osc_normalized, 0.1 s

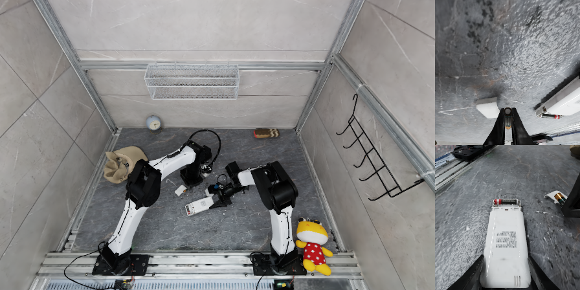R 256 -32 15, -29 81 -51, 94 34 2, 53. L 321 68 39, -18 19 -97, -78 -62 2, 9. Camera -127 -60 893, 64 -1 -77, 0 -100 1

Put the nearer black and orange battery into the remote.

[0.000, 0.000, 0.000, 0.000, 0.000, 0.000, 0.15, -0.032, 0.012, 0.082, -0.016, 0.002, -0.062, 0.94]
